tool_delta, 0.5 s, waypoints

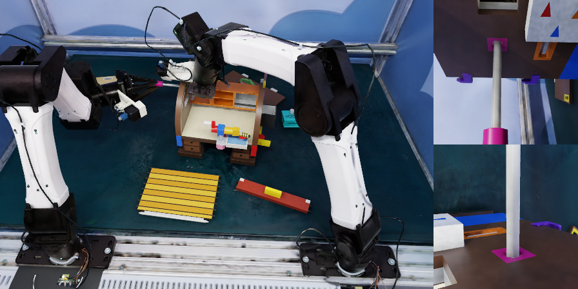R -45 539 702, -17 83 52, 15 -50 85, 23. L -176 545 721, 94 0 35, 0 100 0, 13. Camera 686, 0 74 68, 100 0 0

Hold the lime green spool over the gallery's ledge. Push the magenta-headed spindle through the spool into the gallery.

R500500500500500500477 L509500518500501501487
